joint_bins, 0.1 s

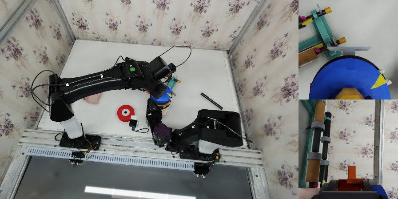R joints 84 91 15 72 65 -87, 174 -33 155, 94 34 -1, 1 0 100, 56. L joints -63 99 96 -53 -8 -13, 220 -80 227, 37 -43 -83, -74 -67 2, 30. Camera -188 -47 839, 50 3 -87, 9 -100 2

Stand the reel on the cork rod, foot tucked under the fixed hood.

128 128 128 128 128 128 132 127 128 127 128 129 126 136
